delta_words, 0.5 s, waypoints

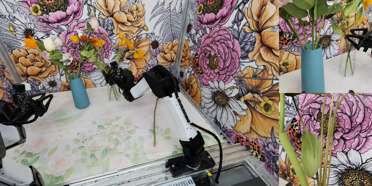R -190 399 817, -66 -25 71, 75 -16 64, 69. L -424 389 534, 35 -8 93, 93 -2 -36, 45. Camera 633, 0 57 82, 100 0 0

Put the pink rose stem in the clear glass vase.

R right 14 up 12 near 15 cw 1 open 1 L away 1 tipaway 0 open 1
